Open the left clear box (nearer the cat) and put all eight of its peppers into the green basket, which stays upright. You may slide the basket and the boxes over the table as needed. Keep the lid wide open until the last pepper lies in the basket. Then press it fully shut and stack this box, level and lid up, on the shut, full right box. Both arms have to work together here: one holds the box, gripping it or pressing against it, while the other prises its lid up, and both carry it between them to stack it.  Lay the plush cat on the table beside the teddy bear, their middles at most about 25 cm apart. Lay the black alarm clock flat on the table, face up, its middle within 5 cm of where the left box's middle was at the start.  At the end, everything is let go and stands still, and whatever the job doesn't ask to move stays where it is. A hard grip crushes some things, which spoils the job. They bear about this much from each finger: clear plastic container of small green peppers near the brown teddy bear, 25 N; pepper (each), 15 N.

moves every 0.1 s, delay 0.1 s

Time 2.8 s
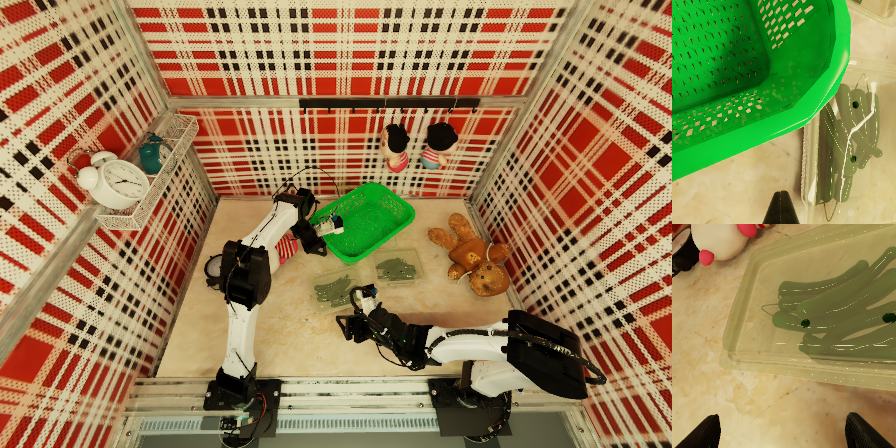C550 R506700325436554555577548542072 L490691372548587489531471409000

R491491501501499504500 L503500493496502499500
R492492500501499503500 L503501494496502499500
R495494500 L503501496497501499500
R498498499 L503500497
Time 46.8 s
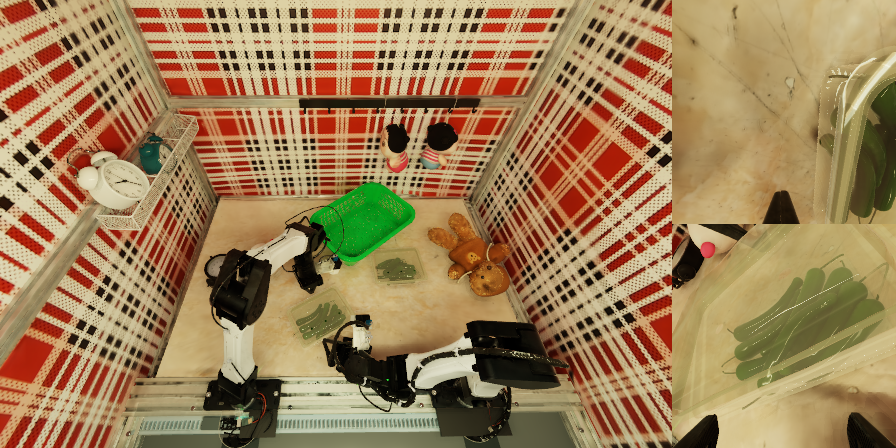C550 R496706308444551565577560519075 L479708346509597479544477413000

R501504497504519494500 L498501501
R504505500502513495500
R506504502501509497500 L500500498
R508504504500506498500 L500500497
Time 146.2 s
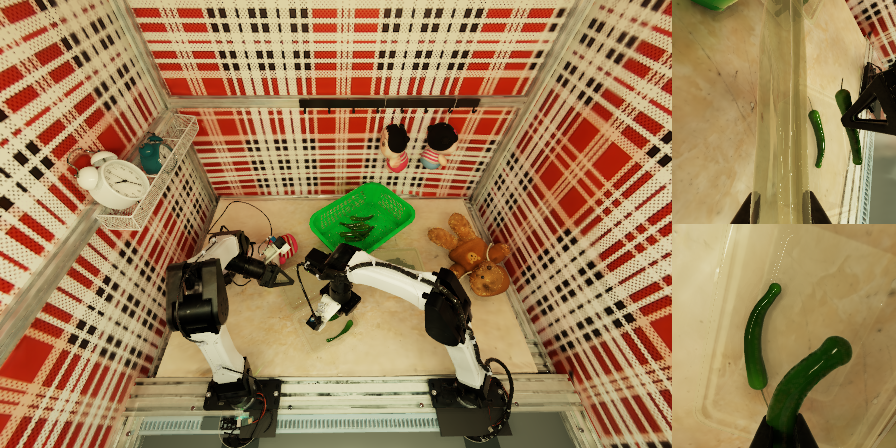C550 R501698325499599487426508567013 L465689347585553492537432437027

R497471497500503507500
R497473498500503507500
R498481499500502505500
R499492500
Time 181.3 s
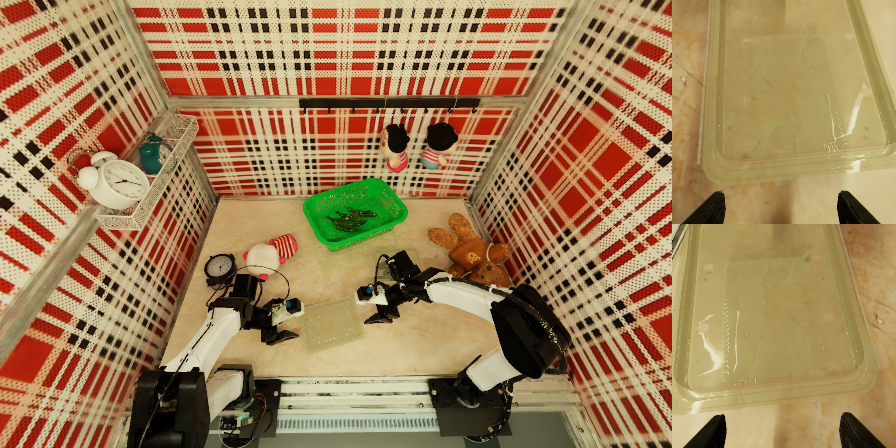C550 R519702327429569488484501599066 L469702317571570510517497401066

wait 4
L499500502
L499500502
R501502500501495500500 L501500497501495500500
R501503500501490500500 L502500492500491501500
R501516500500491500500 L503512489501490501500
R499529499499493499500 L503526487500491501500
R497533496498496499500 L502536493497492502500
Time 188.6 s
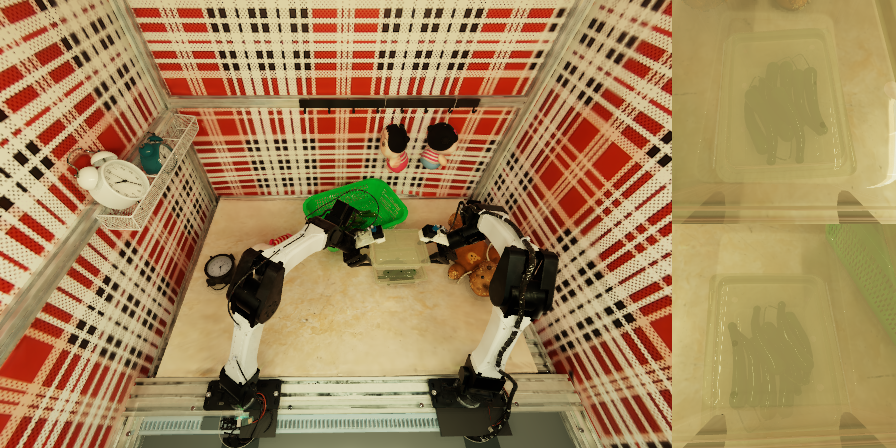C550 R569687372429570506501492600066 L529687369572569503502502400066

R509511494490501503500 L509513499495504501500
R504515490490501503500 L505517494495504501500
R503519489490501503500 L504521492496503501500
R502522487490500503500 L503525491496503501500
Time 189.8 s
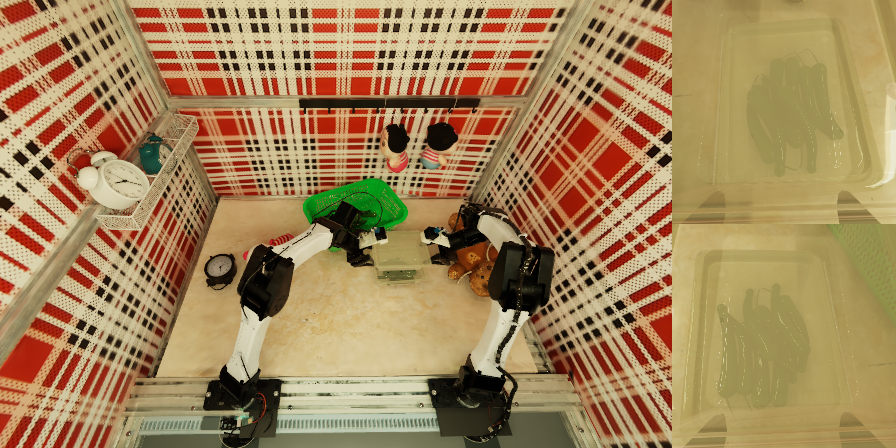C550 R572693373429570506500492600066 L531693371572570501500501400066

R520491484488501502500 L478492490494501502500
R515473486490501501500 L481469494496501501500
R511464485490500501500 L485450495
R508470483489500501500 L490447496500501499500
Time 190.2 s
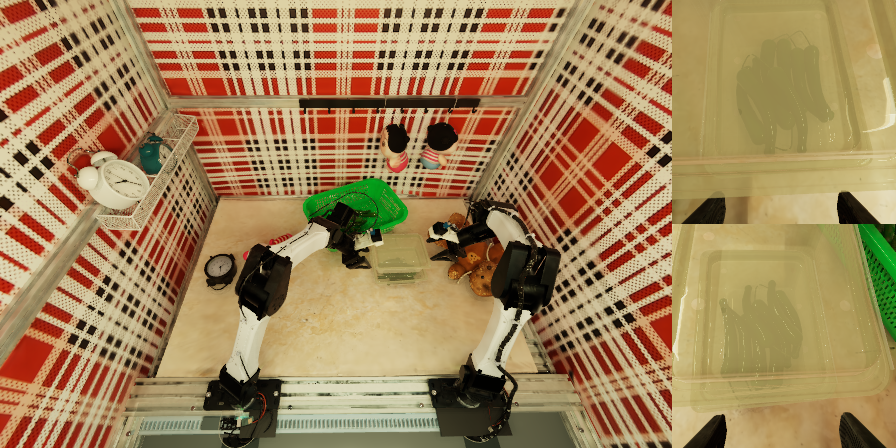C550 R577686374429570507501491600066 L527693370570571498500497400066

R508479482488501501500 L491457492
R506495480487501501500 L489480489496501501500
R506503481487501501500 L490496490495501502500
R506508483488501501500 L491503490495501502500
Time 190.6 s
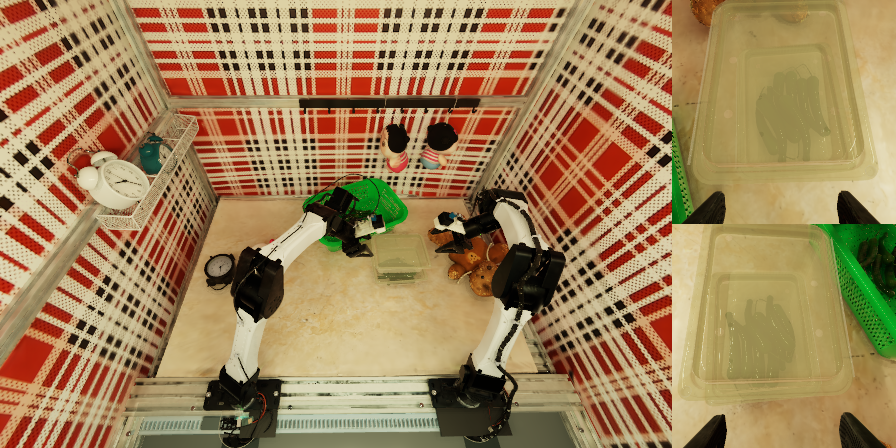C550 R578677374429570507501491600066 L527679371572570501500501400066

R506508486490501501500 L492502492496501501500
R507508487491501500500 L492502493496501501500
R507509488491501500500 L492502493496501501500
R506509489492500500500 L493501494497501501500
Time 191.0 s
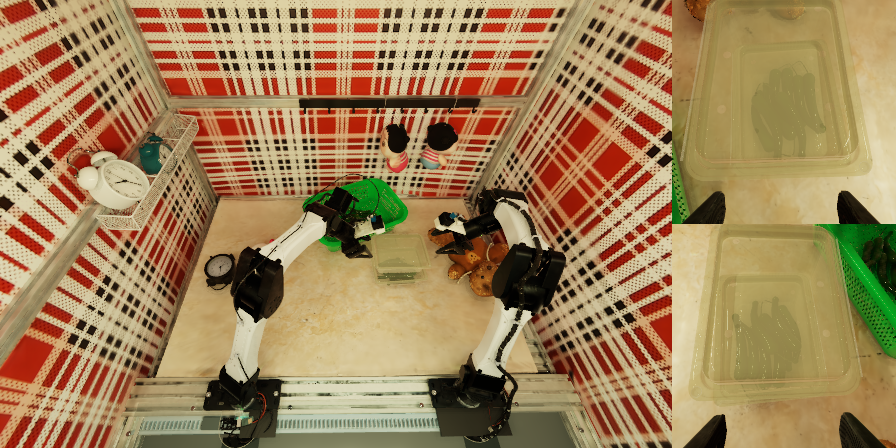C550 R578676373428570505502494600066 L526679370571570499499500400066

R503508491493500501500 L495500496
R500507494495500501500 L498500496
R499505497497500501500 L499499497
R499503498
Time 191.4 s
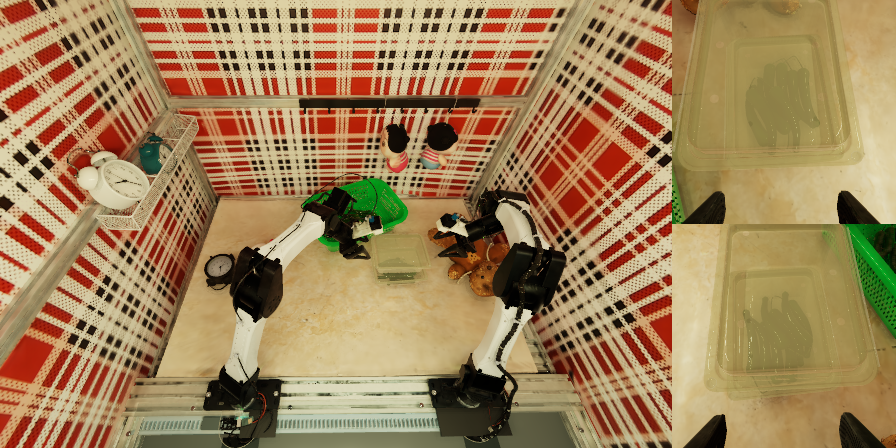C550 R580678371428570502502500600066 L525679369571571497499497400066

R500502499
hold
hold
hold
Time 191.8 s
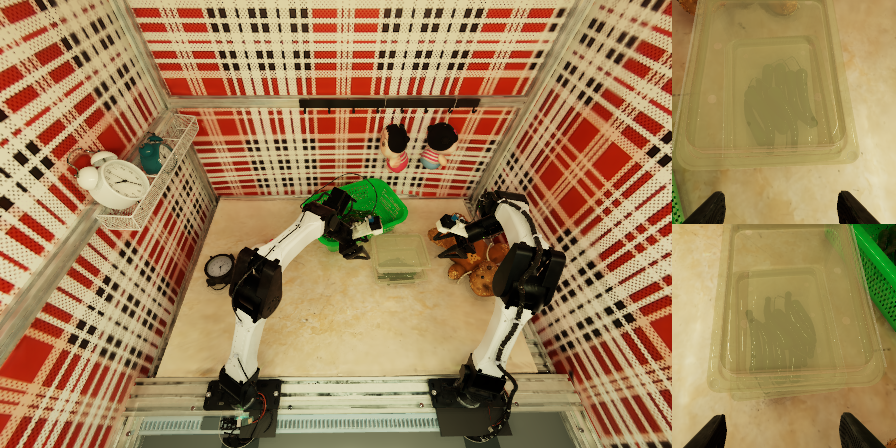C550 R579678370428569501502501600066 L525679369571571497499497400066

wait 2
R502494502498506500529 L494502503500498501529
R504489503496513499529 L487503505501497502529
R509477503495521498516 L468505509501492503516
R513464503498527497500 L453505514502489505500
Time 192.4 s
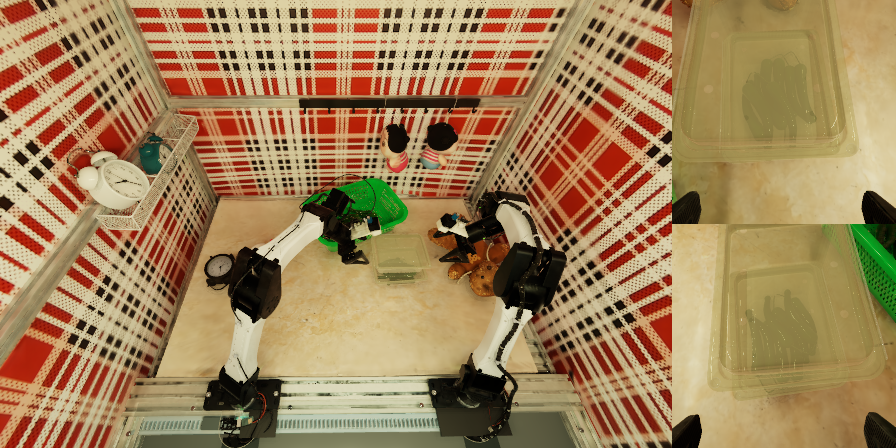C550 R580679370428569502508506600094 L522681369570571497500496400094

R516450503501530495500 L434505519502484507500
R517444503503532494500 L424506524503481508500
R517446504503532494500 L417510523502479509500
R518451504501533495500 L415512523502478510500
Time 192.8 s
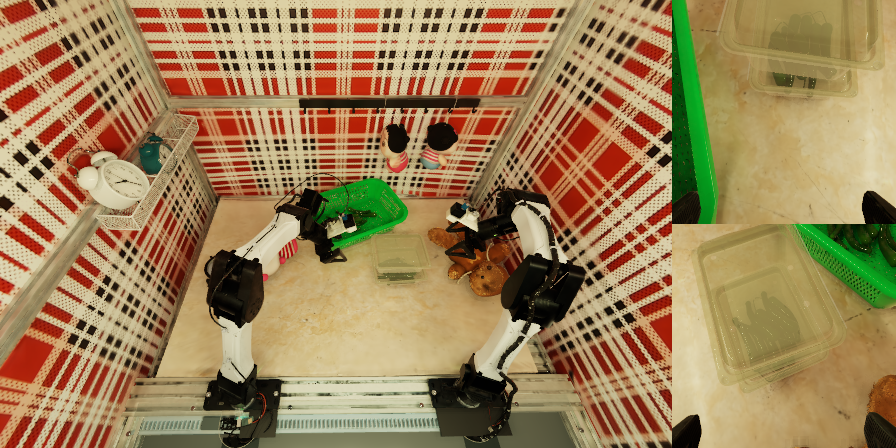C550 R585667370434572519535507593094 L501682372566575507517494402094

R518453505502532496500 L415513522501478511500
R517451505504530496500 L415513522500478511500
R514454506506524496500 L416513521499478511500
R511457507508519495500 L416514518498477511500
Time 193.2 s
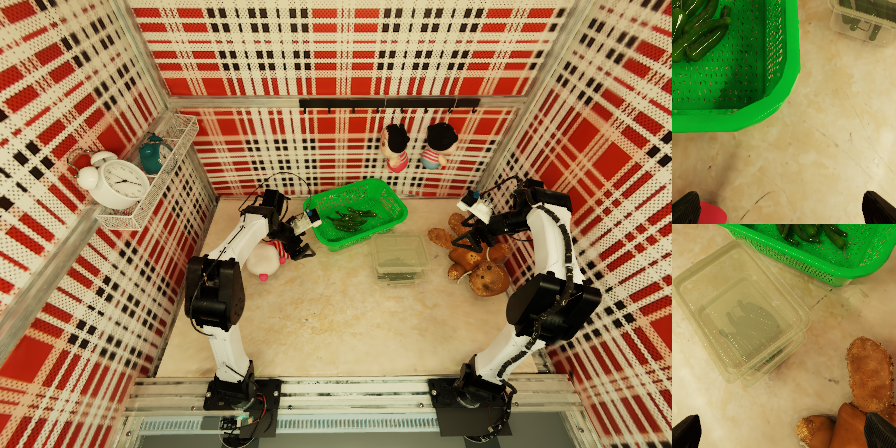C550 R589657369444575534560509579094 L473685379557579522541495409094

R507466507508512496500 L426513513497480509500
R505475506508508497500 L434512511496482508500
R503479506508504497500 L453509508497487506500
R503480505509503497500 L468509506497491505500
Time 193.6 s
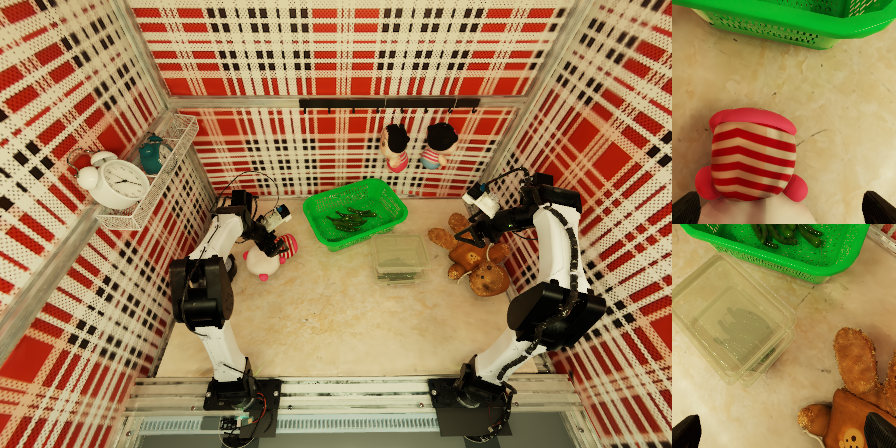C550 R591652369449576539569509572094 L450687384546583532560497420094

R502480505509502496500 L483508505497495504500
R502479505509502496500 L491507505497497504500
R502481505509501497500 L493507505497498503500
R501485504507501498500 L494507505498498503500
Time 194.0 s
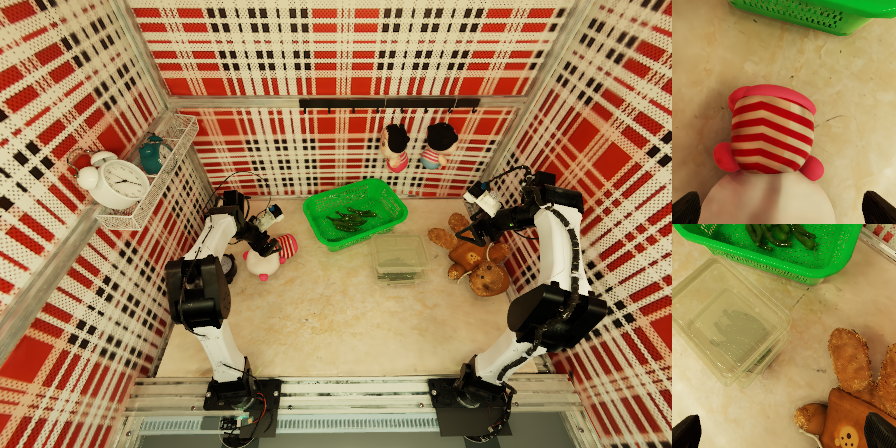C550 R591650370451576542570506571094 L446687384544584533564497423094

R500493502504500499500 L494508505498498503500
R500499502 L494509505498498503500
R500502502 L495508505498498503500
R500502501 L497506503498498502500
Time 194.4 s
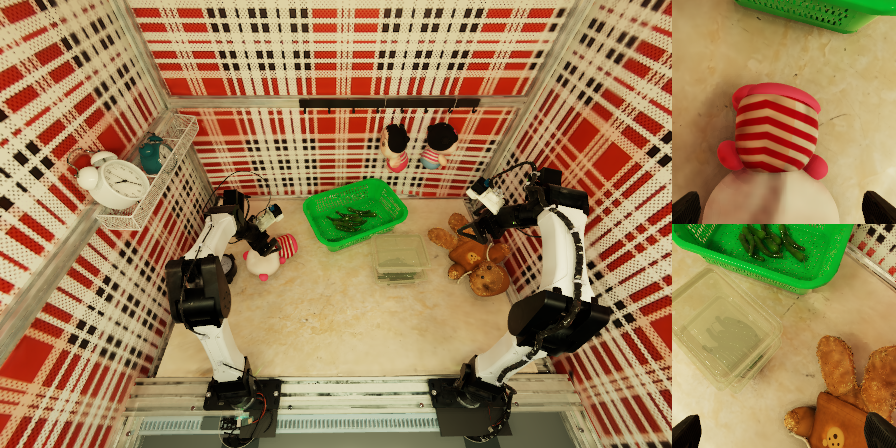C550 R592647370452575547571501571094 L445688385542585533564498423094

R500502501 L498503501
R499502500
hold
hold
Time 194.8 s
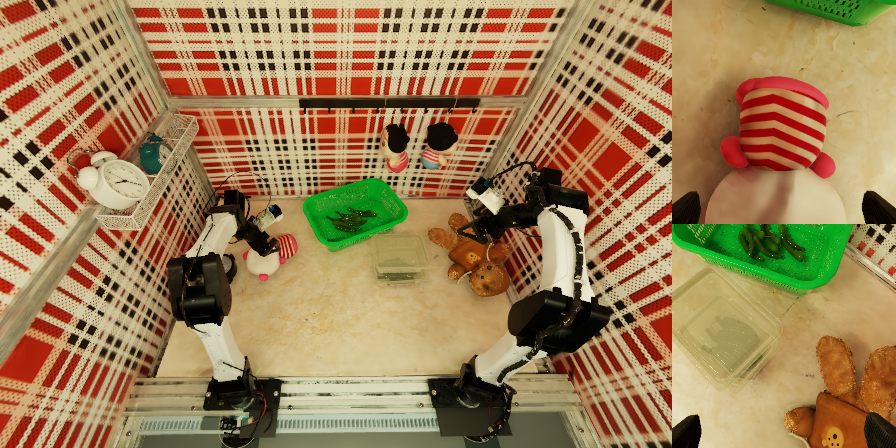C550 R592647371452574547571501571094 L444689385540586532565498424094

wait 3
L503504504
L505509508501501500500
L511522513
L515533518502502500500
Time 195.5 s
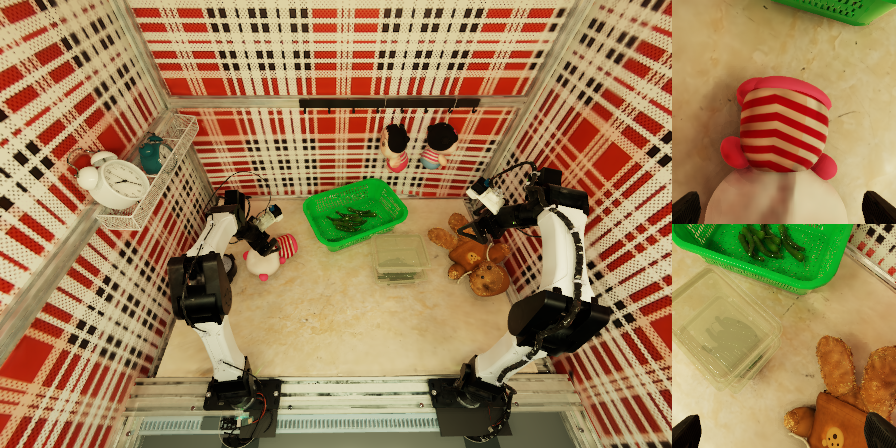C550 R592647371452574547571501571094 L444690386540586532566497425094

L519537518502503500500
L519538515
L516535512
L515531511
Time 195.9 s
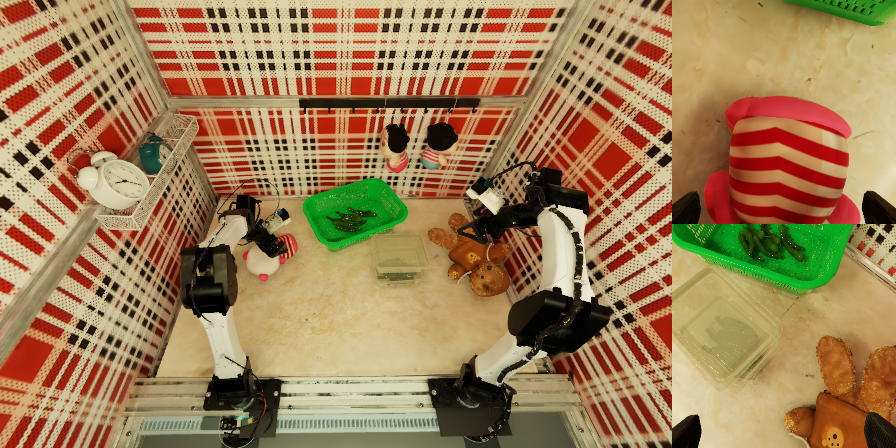C550 R592647371452574547571501571094 L449701391541586531564497423094

L513527509
L512524507501501500500
L508517505501501500494
L505512502500500500494
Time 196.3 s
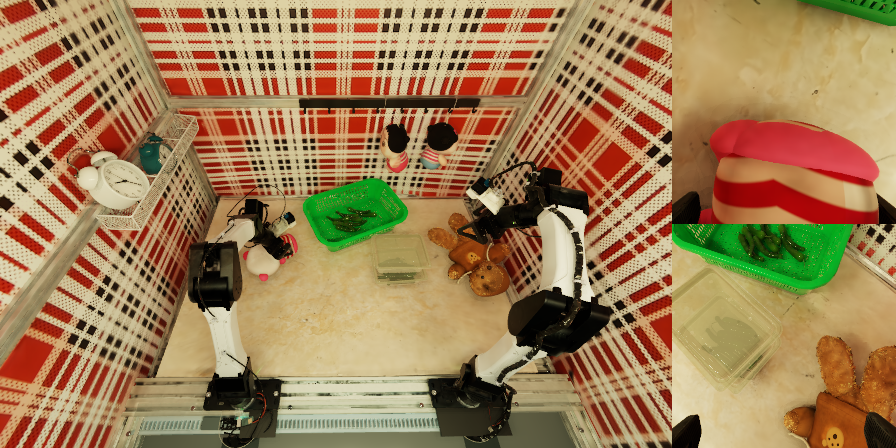C550 R592647371452574547571501571094 L452707394541586532564498423093

L504509500500500500488
L503509499500501500488
L503508498499501500488
L503509496498501500488
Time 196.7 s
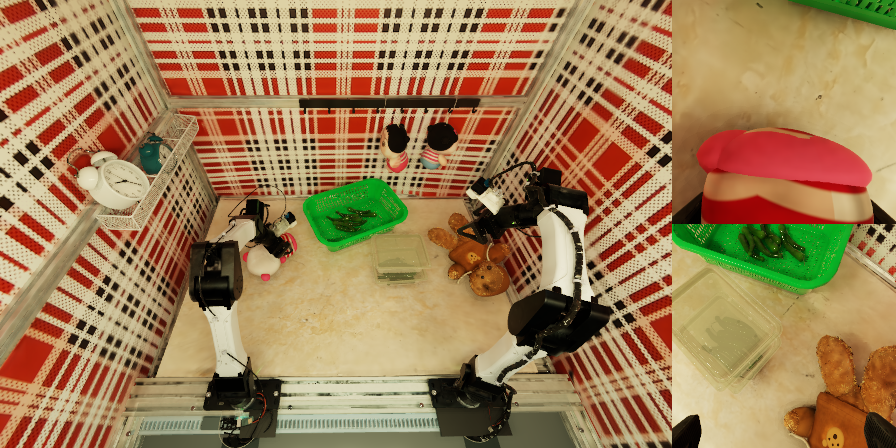C550 R592647371452575546571501571094 L452708395541585533564498423079

L503502494497501500488
L502496493497501500488
L502479494498501500494
L502462495498501500494
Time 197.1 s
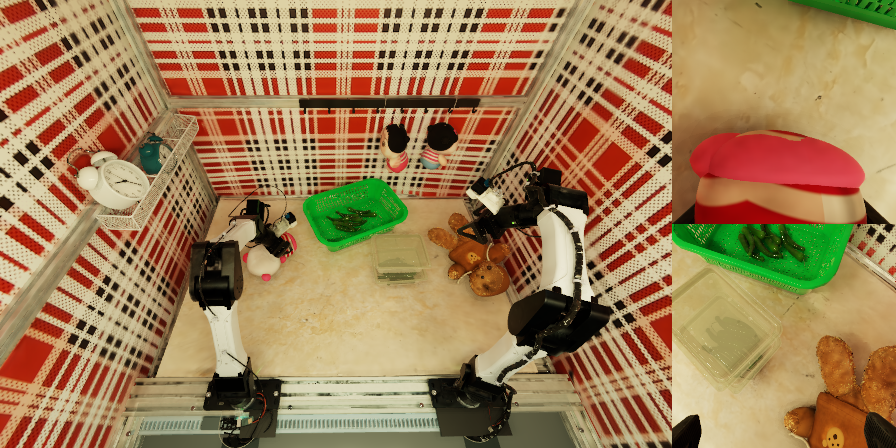C550 R592647371452575546571501571094 L452708394541585532564498423074

L502456498500501500494
L501454501502500500504
L501464499
L501471497
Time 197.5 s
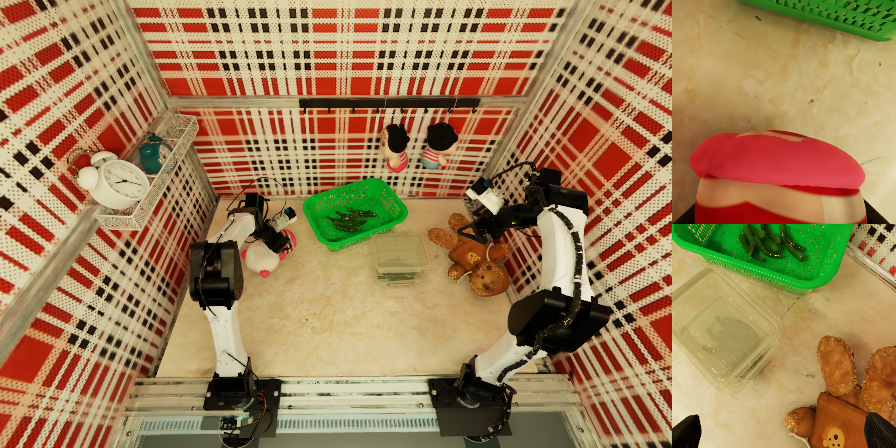C550 R592647371452574546570501571094 L453702394541586529564496423074

L501474499504500500500
L501474501505500500500
L501473502505500500500
L501473502505501500500
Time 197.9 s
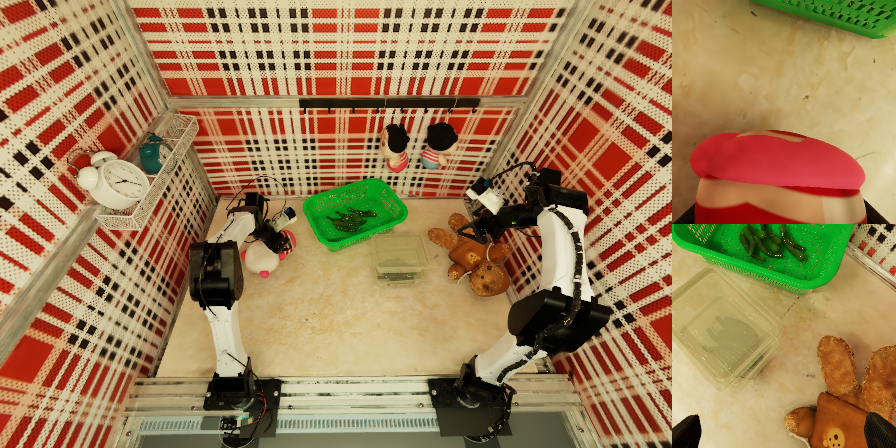C550 R592647371452574546570501571094 L453702393541587527564494423074

L501475503505501500500
L501481503505500500500
L501492501
hold
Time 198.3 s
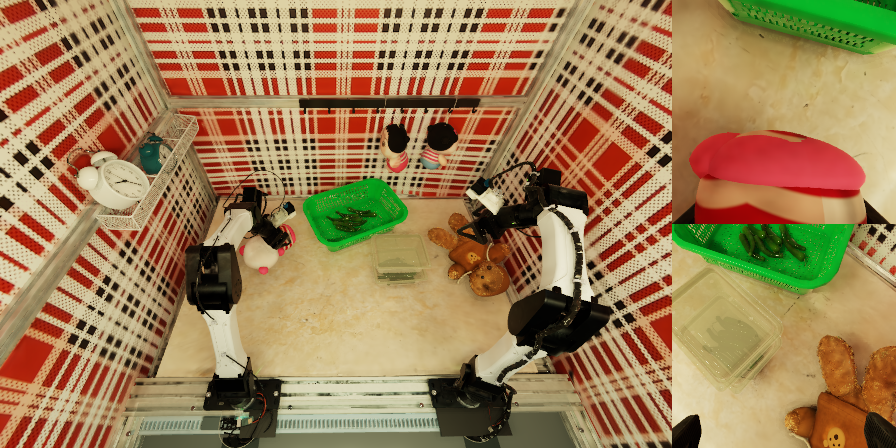C550 R592647371452575546570501571094 L453694394541585532564498423074

L500506499
L499506499
L499506499
L500506499
L500506500
L499505500
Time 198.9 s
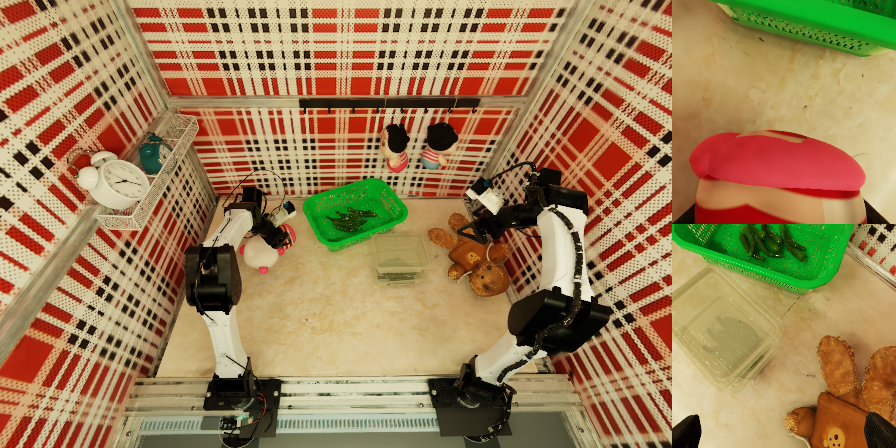C550 R592647371452575546570501571094 L453694394541585532564498423074

L499504501
L499503500
L500503500
L500503500
